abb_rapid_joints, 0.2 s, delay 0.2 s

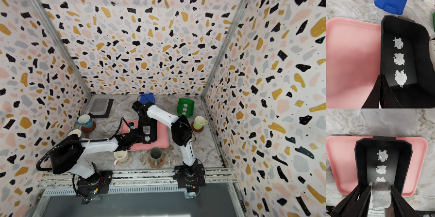R joints 45 116 103 -70 5 44, 305 -20 125, 17 3 -98, 2 -100 -2, 40. L joints -56 88 40 -7 -24 -53, 250 54 60, 64 -21 -74, -2 -96 26, 4. Camera -180 -62 891, 64 -9 -76, -8 -100 5
T_ROB_R: MoveAbsJ [45.2,115.8,102.6,-69.7,5.1,44.2], vmax, fine, tool0;
T_ROB_R: g_MoveTo 40.3;
T_ROB_L: MoveAbsJ [-56.3,87.8,40.0,-7.3,-24.4,-52.9], vmax, fine, tool0;
T_ROB_L: g_MoveTo 4.2;

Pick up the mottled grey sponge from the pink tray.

T_ROB_R: MoveAbsJ [45.1,117.5,103.4,-70.7,6.0,45.3], vmax, fine, tool0;
T_ROB_R: g_MoveTo 33.9;
T_ROB_L: MoveAbsJ [-56.3,88.8,40.0,-7.3,-24.2,-52.7], vmax, fine, tool0;
T_ROB_L: g_MoveTo 0.0;
